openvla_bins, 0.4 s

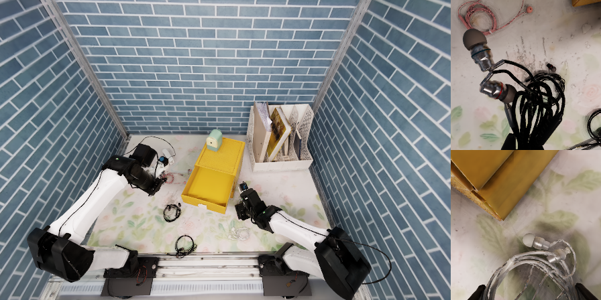R 90 264 877, -22 9 97, 93 -27 24, 69. L -289 159 768, 7 45 89, 88 39 -27, 10. Camera 891, 2 -64 -77

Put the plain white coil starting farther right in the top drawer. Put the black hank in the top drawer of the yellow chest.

128 128 128 128 128 128 79 170 102 102 139 168 168 0
